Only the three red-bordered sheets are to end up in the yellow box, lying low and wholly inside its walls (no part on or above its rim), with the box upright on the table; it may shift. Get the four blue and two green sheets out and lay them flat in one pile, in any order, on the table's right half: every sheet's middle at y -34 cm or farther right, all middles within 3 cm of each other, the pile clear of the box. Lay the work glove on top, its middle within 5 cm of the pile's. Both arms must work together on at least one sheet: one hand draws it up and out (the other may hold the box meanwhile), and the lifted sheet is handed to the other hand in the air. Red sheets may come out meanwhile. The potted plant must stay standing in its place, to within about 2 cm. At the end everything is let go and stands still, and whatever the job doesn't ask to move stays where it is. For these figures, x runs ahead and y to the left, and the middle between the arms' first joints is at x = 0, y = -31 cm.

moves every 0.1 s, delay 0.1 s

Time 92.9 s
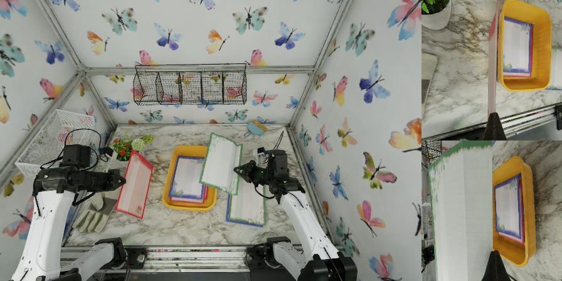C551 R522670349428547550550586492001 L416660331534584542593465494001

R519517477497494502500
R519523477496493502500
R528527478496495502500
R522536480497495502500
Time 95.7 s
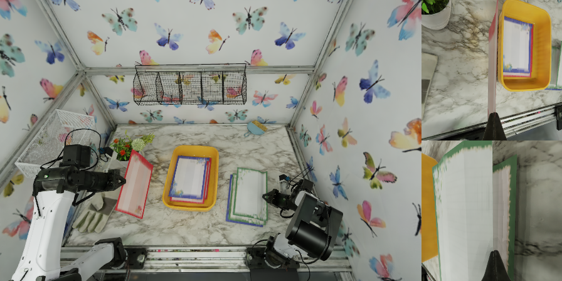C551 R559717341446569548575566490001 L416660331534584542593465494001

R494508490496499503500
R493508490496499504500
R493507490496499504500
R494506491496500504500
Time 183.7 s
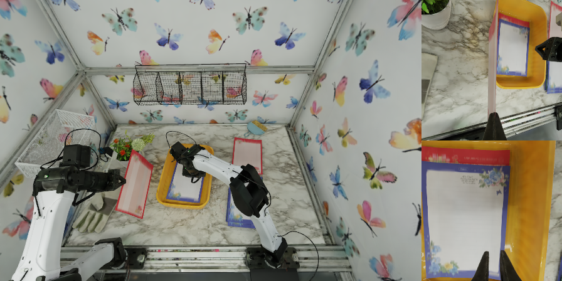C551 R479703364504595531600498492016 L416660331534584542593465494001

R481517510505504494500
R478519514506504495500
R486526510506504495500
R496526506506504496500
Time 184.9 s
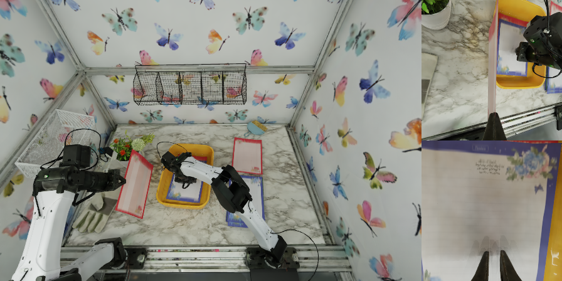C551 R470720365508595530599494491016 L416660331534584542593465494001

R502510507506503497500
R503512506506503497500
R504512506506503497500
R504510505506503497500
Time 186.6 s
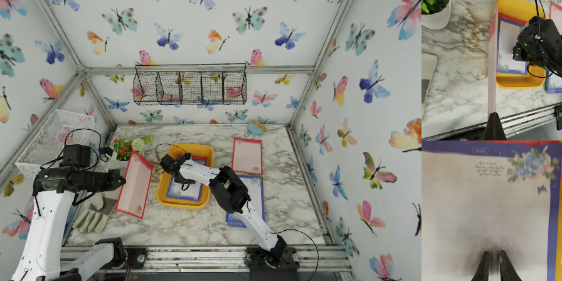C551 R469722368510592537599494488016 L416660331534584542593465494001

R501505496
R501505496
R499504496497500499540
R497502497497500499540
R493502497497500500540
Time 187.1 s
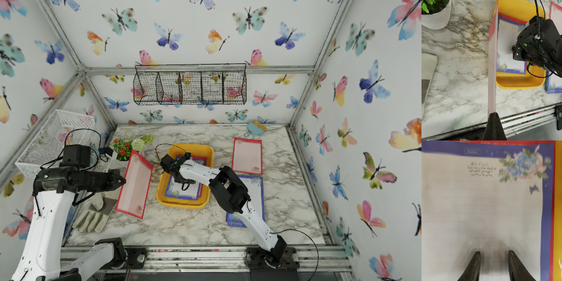C551 R470722369511592539599493488045 L416660331534584542593465494001

R492504496496499501538
R492504496496499501528
R492504494496499500509
R493505493496498502500
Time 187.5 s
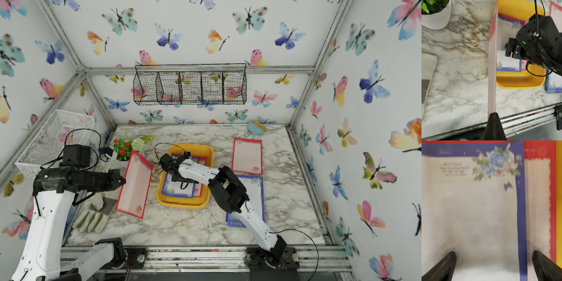C551 R468722370511591539599494486092 L416660331534584542593465494001

R495505492496498505500
R496505491496498507500
R496504491496498508500
R496504491495497509500
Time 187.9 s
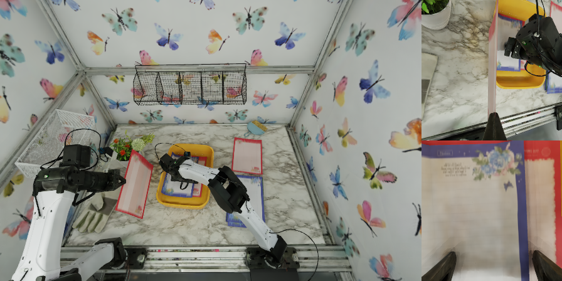C551 R468722370508591541599498485092 L416660331534584542593465494001

R495503491495497510500
R495503490494496508500
R494501490494496505500
R494501490494496504500
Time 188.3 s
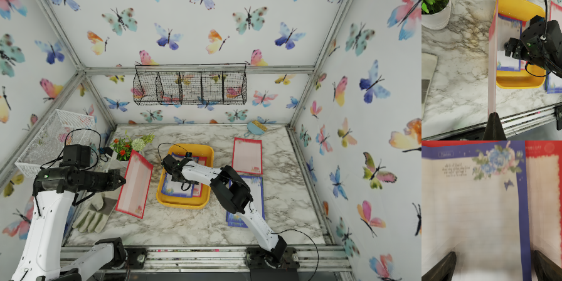C551 R468723370503590542599504485092 L416660331534584542593465494001

R494501490493496504500
R494501490493496503500
R495502489493496503500
R494501490493496503500
R494501490494496504500
R494501490494496504500
R494501490493496504500
R495501489493496503500
R495501489493496503500
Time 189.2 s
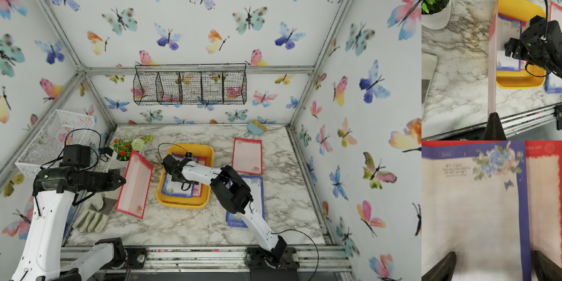C551 R467723370503590543599504486092 L416660331534584542593465494001

R495501489493496503500
R496501490494496505460
R498501490494496506460
R498503489494496507460
R496502490494496507460
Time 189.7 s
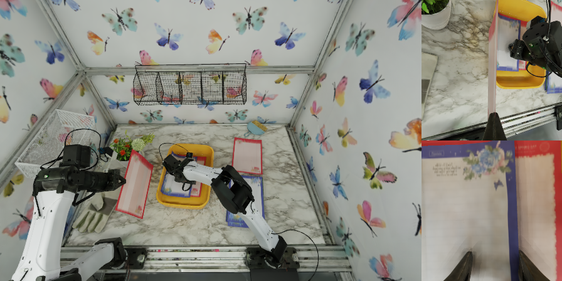C551 R469723370502590543599505485049 L416660331534584542593465494001

R494502490494496507460
R493502490494496505476
R497506488492496504490
R502508485491496502500
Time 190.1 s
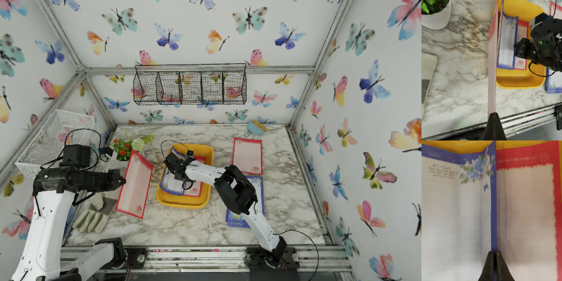C551 R467719371495589545598512486006 L416660331534584542593465494001

R504505484491495502500
R505501484491495502500
R506497484491495503496
R508493484492495504496
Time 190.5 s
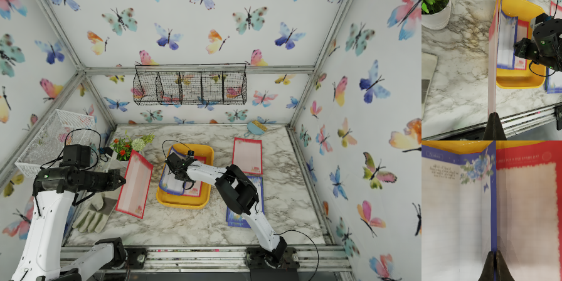C551 R467719371492589545598516486006 L416660331534584542593465494001

R514478483493495510496
R519463484495495516497
R521449487497495522498
R514436494501496528500
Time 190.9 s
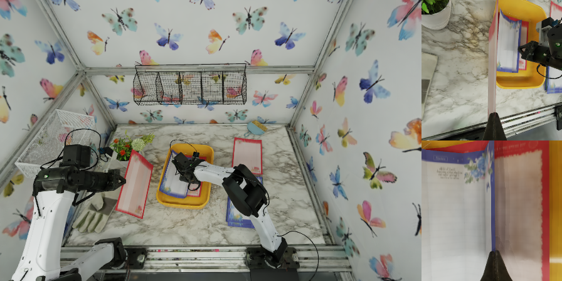C551 R473718366485591539596522485003 L416660331534584542593465494001

R504424500505496533500
R497414503509495536500
R489427505510495529499
R491428504511495529499
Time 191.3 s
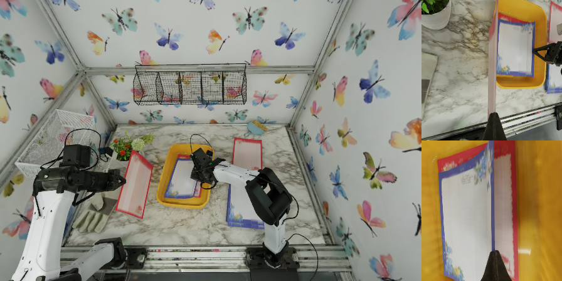C551 R482707363467587537589542482002 L416660331534584542593465494001

R495428502510496530499
R502422498510497533499
R499426503511498528499
R497421503512497529499
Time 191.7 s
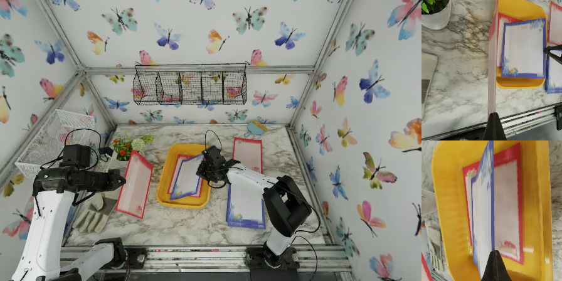C551 R486697362450578539579559483002 L416660331534584542593465494001

R498422500511496530499
R504418496511496533499
R502427499511497527499
R495438500511496520499
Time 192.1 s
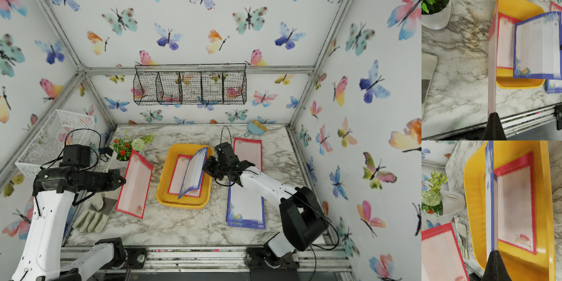C551 R489685361436564542564575483002 L416660331534584542593465494001

R490452500510495513499
R491461499509496510499
R492461500510497509499
R493462501510497508499
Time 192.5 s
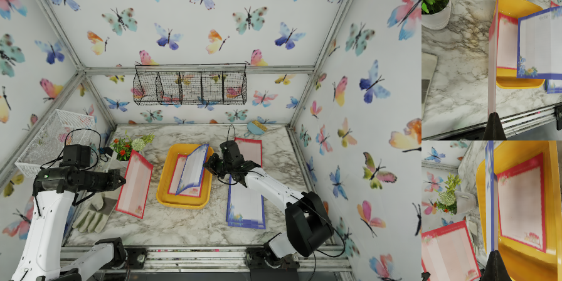C551 R489680362431559543558580483002 L416660331534584542593465494001

R494465501510497507499
R495472501508498506499
R496482502505499503499
R498490502503499501499
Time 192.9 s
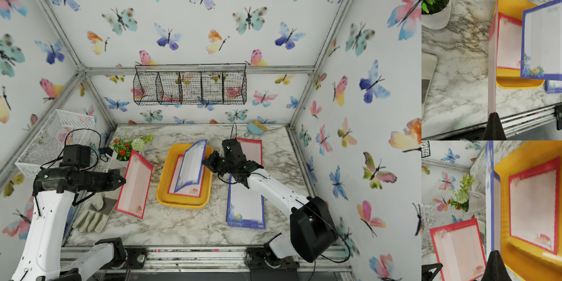C551 R488673361427551545553584490002 L416660331534584542593465494001

R499496502
hold
R500502500
R500503500
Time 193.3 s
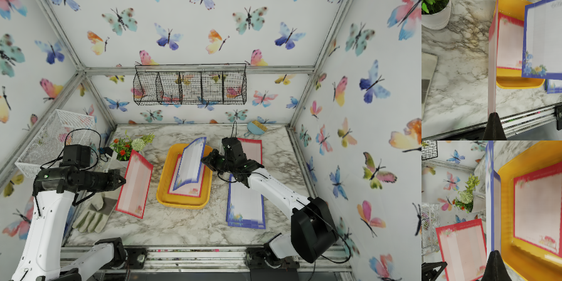C551 R488671362426550546552585492002 L416660331534584542593465494001

R500502500
R500502500
R500502500
R501503500
R501503500
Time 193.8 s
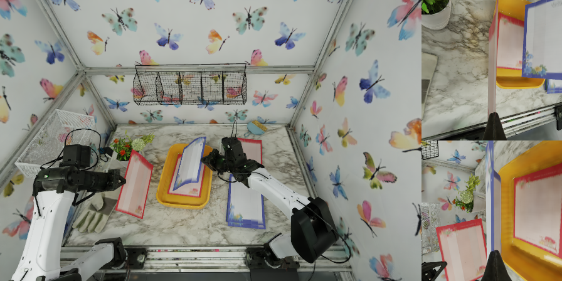C551 R488670362426549546552585493002 L416660331534584542593465494001

R501503500
R515504494
R529503489499501500499
R540503482
R532503484
R530505482499500501499
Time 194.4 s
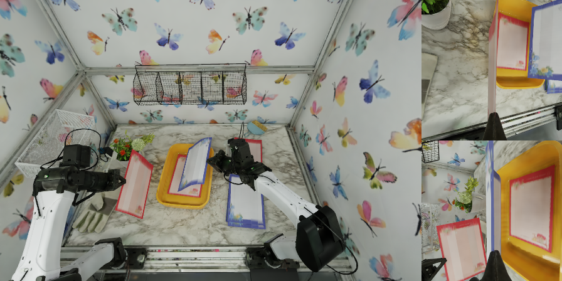C551 R494670360427549547552585493002 L416660331534584542593465494001

R531509480
R539512476496499501500
R530507483
R528507481498498501500 L510501510499500495500
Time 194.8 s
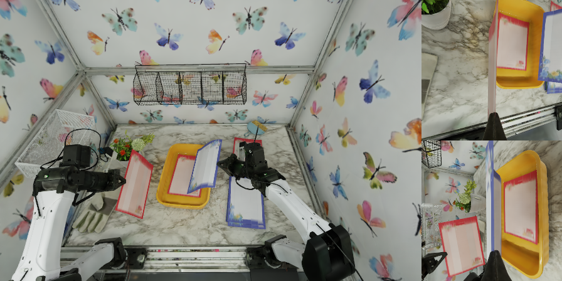C551 R506669356428548550551586492002 L416660331534584542593465494001

R530510478497497500499 L521502521497501490500
R538512474496498500500 L530503531497502485500
R527509479497498500500 L524501525499501488500
R524511477496496501500 L525499528500500487500
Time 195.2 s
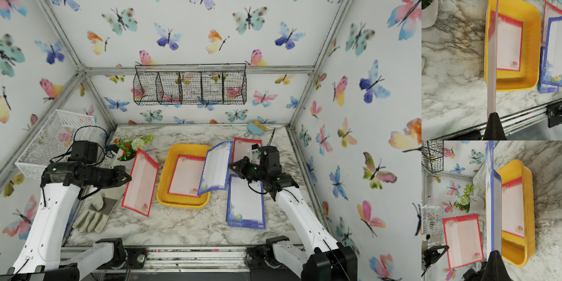C551 R518668353429547552551586492002 L421662336541583537590458495001

R526513475496496501500 L528496528501501485500
R536513473495498502500 L534499533499502482500
R524511476496497502500 L526499526499501486500
R520516475496495502500 L528499525500501485500
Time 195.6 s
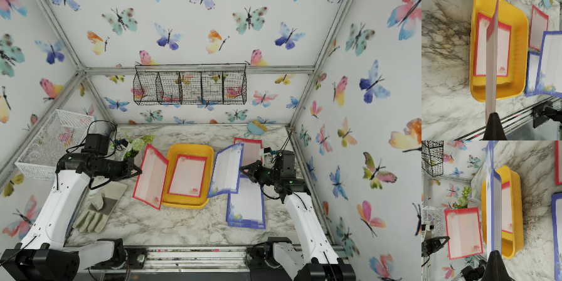C551 R529668349430547554551586491002 L428663345551579534584447496001

R521522475496494502500 L531499525501501484500
R529525476496496503500 L536504528499502482500
R523536478496496502500 L539512528498502487500
R512544480496494503500 L540515526499501492500
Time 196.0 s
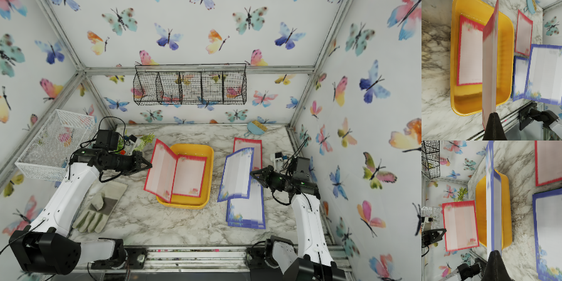C551 R540672345431548555552585490002 L437665352562572533577436496001

R507549482496493502500 L541516525501501496500
R503533487498494503500 L527511519
R506530490499496501500 L523516519502497501500
R508530491500497499500 L524521517502497503500
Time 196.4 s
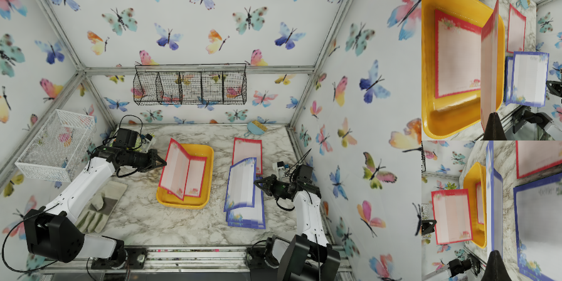C551 R544685342430551550553584489002 L449669357566569529573432494001

R511538490498498499500 L530527517502497505500
R508530491 L523523515502497504500
R510529492499498497500 L520523517502496504500
R513530492499498494500 L522523518503496505500
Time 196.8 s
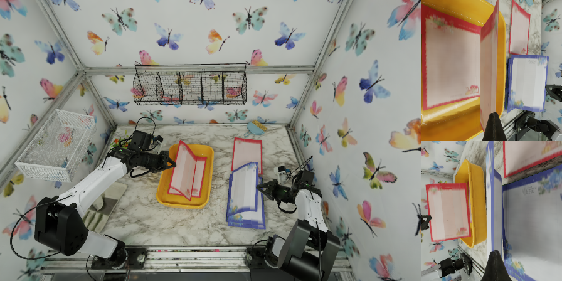C551 R548693341431553549556582489002 L458676359564571529575435494001

R516537491497499492500 L528529519503497506500
R511531490496499494500 L523524514502498504500
R511533489497499493500 L510528515503497508500
R512537490497500492500 L500532517504497512500
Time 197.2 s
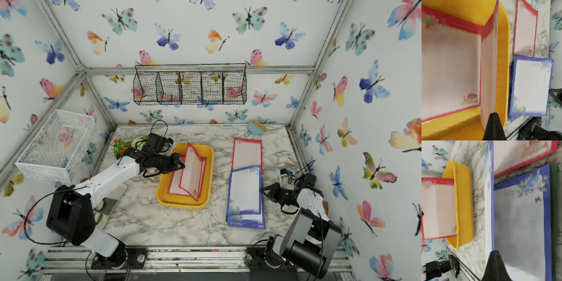C551 R553701341435558549562578490002 L466684362561574529578438494001

R511536489496500493500 L497533515504497512500
R510537490495500493500 L487537511503498515500
R510536491496500492500 L477536508504499517500
R508536491496501493500 L474533507504500516500
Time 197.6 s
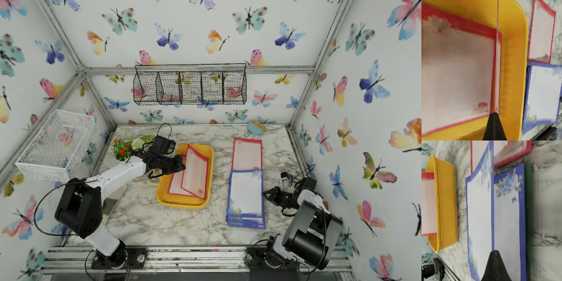C551 R557710340440564548569572490002 L465693365552580531585447495001

R504526490496501495500 L475537506504501516500
R502515492497501498500 L475536507503500515500
R500509493 L476534507503500514500
R497508491496501502500 L481525507503500511500
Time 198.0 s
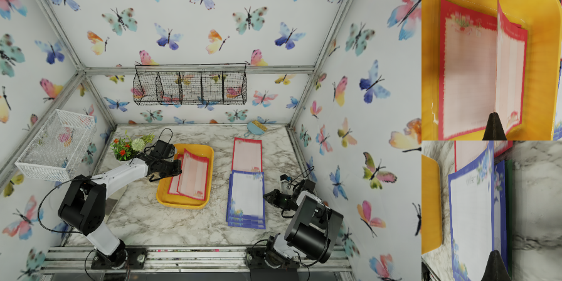C551 R560715340445569548574566490002 L459702365541586532591459493001

R496508490496501503500 L484521506503500510500
R495507490495501503500 L486519506503500508500
R495506491496501503500 L487520505502499508500
R496504493497500502500 L488520504501499507500
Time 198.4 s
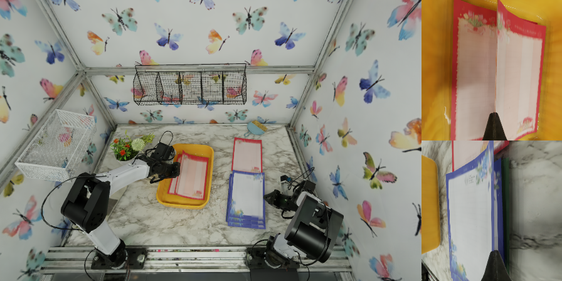C551 R560716339445569547574566489002 L456707366535588534594466492001

R497502495 L488517504501499507500
R498501498 L489516504501499506500
R498501498 L489516503501500506500
L489517503501500506500
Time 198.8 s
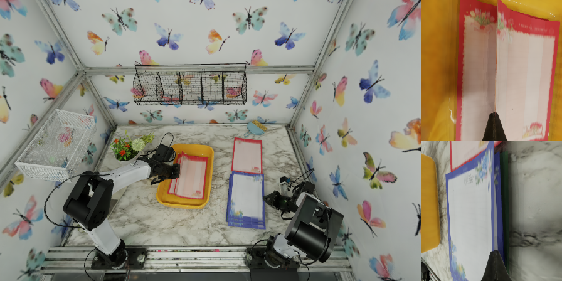C551 R559717338445569547573567488002 L455710367531589534595469492001

L489515502501499506500
L490511502501499505500
L492509502501499504500
L493508502500499503500
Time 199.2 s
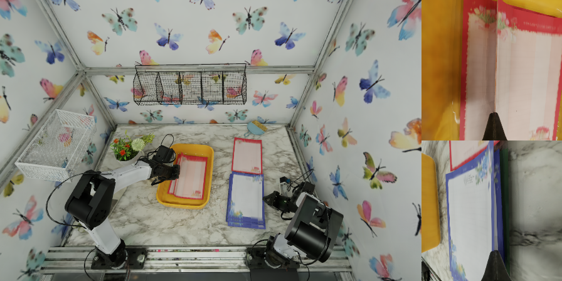C551 R559717338445569546573567488002 L454712367529589535596472492001

L493508501500499503500
L493508501500499503500
L493507501500500503500
L495505501
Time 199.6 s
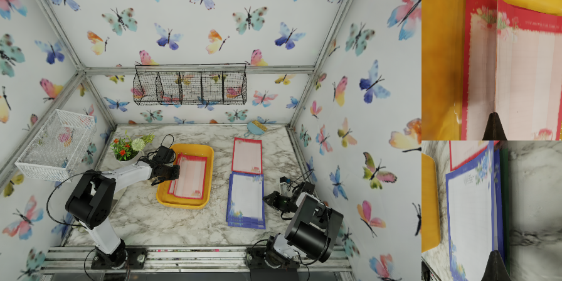C551 R559717338445569546573567488002 L453713367528589535596473492001

L497502501
hold
hold
hold
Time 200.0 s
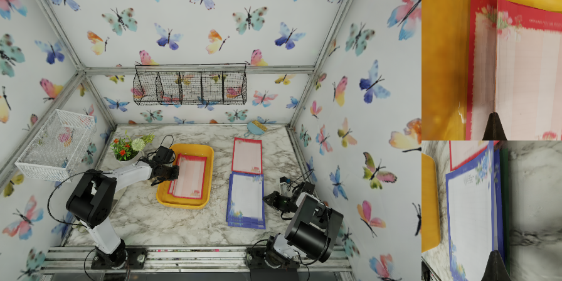C551 R559717338445569546573567488002 L452714367527590535596475492001

hold
R500499497
R500499494
R499499493
R500498493
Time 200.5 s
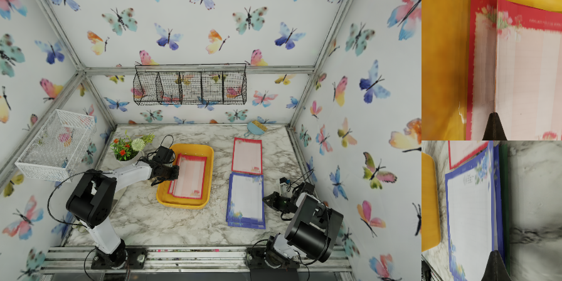C551 R559718336444569546573567487002 L452714367527590535596475492001

R500496493
R500496494
R500496496
R500497498
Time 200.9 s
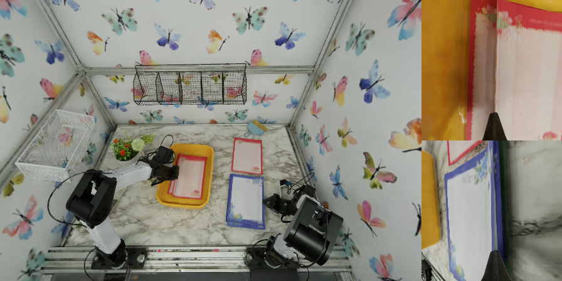C551 R559718334444569545573567486002 L452714367527590535596475492001

R501497500
R501497500
R501497500
R501497500
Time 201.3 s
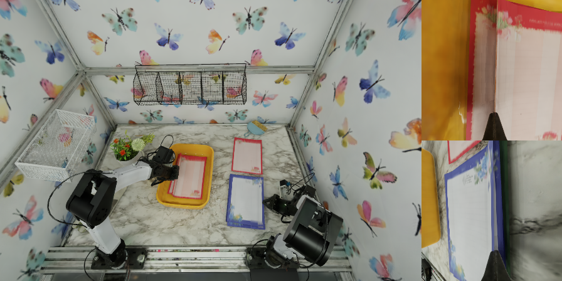C551 R558718334444569545573567487002 L452714367527590535596475492001

R501497501
R500498501
hold
hold
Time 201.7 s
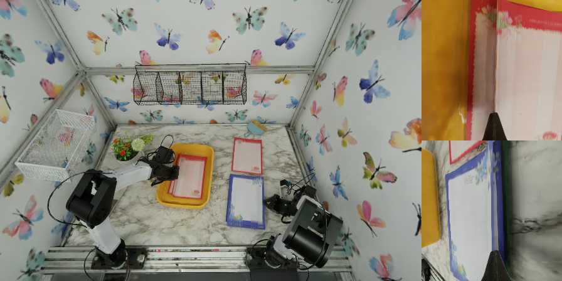C551 R559717334444569546573567487002 L452714367527590535596475492001

R500499501500500501520 L501500500500500500520
R500499501500500501520 L501500500500500500520
R500499501500500501514 L501500500500499500514
hold
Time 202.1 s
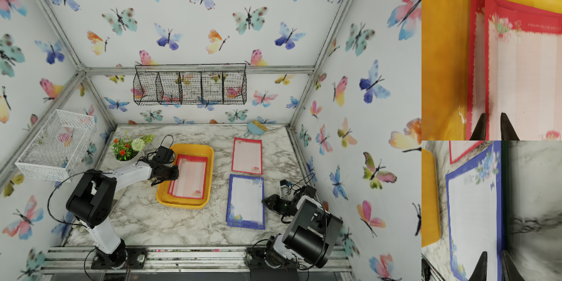C551 R559717334444569546573567487020 L452714367527590535596475492018

hold
hold
R510490500 L501486500
R520482498 L502472500
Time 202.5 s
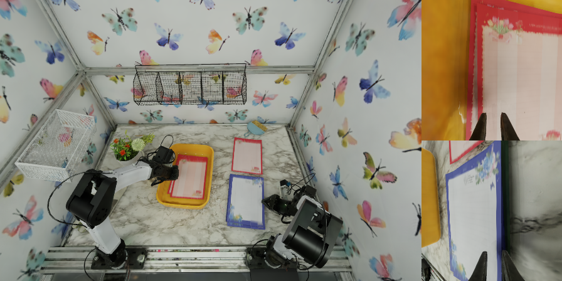C551 R559717333444569546573567487020 L452714367527590535596475492019

R519467499500500493500 L503454500500500499500
R509458497498498486500 L505438503502500497500
R497454495495497480500 L505425501503500495500
R497454496492499477500 L504423496501501493500
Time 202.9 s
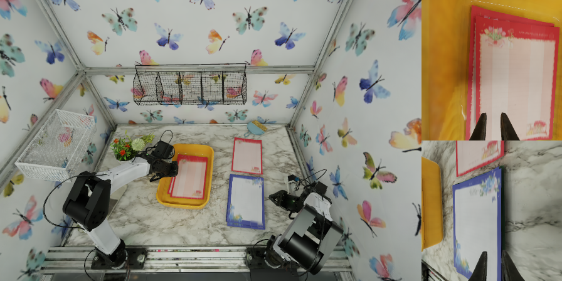C551 R565706335451572549579560490020 L453704368526590535596474493019

R498469507489503480500 L492441482500502496500
R501482517489506482500 L480460471500502499500
R504492522490507485500 L473476465500502502500
R508498531492508486500 L470490463501504504500
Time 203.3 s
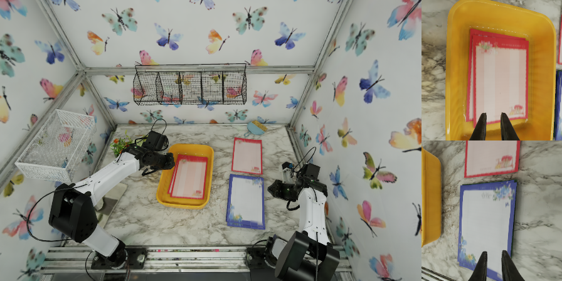C551 R561693339463583543590544493020 L450686365530587539595471492019

R510501540496508486500 L468497465502504506500
R509502548498507486500 L466502466503504506500
R510500537501507488500 L476498478504504505500
R510498541503507488500 L476497479505504505500
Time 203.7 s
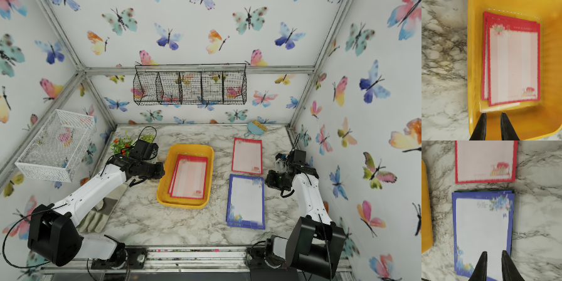C551 R560695348472589536594534489020 L441686354527588538596475490019

R509498544503506487500 L475498478506504506500
R506499553503505487500 L468501472506504507500
R507498542503505489500 L476497480505503505500
R508497541504505489500 L475497481505504505500
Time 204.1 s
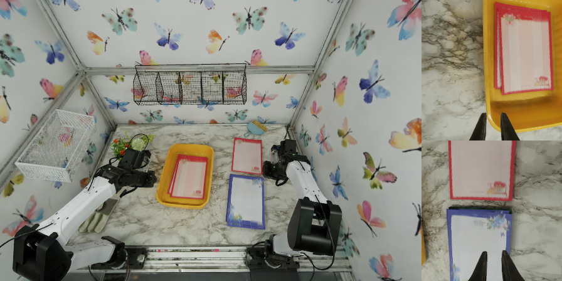C551 R560696360480592534596525488020 L433687346524588541597480487019

R507497543503505488500 L473501478505504506500
R504498552503504487500 L467504471505504507500
R504499540503504489500 L477501478504504506500
R505499539503504489500 L477501480504505507500
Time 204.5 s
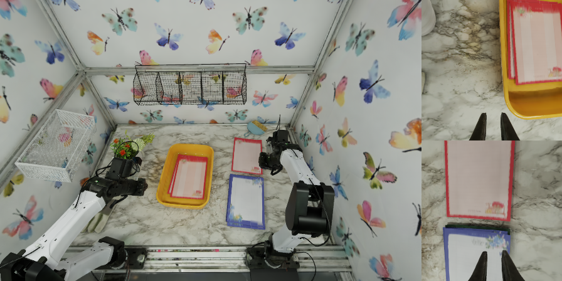C551 R560696371488593534598517489020 L424688339520587545598485485019

R506498541503505488500 L474505478504506508500
R504498551502504487500 L467508472504505509500
R503500537502504490500 L477504478504506507500
R505501519501504493500 L479504479504507509500
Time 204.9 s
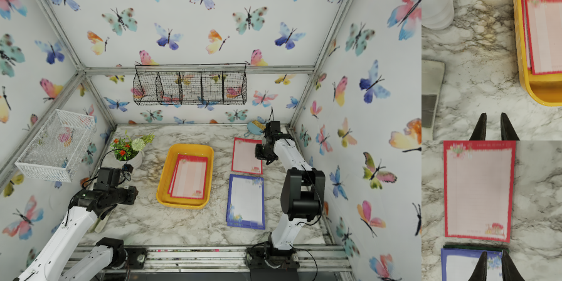C551 R559696384495593535599510489020 L415690333514586549598493484019

R507500505501504495500 L476507478505509510500
R506498504501504496500 L469511473505508512500
R505498505502504496500 L468510471506509513500
R505498506502504496500 L471509473507512513500
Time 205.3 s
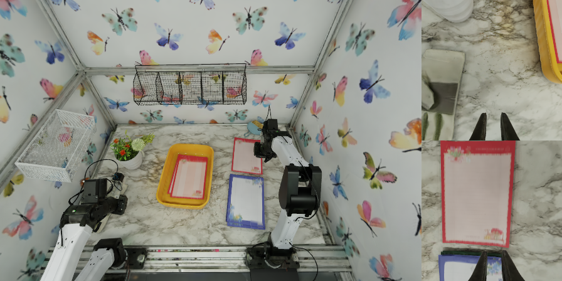C551 R560697386497594534599507489020 L404692326505584554599505484019

R504497506502503497500 L476510476505514512500
R502497506502502498500 L487508483503515509500
R500499505 L495505488504517508500
R499501503 L497503491506516507500
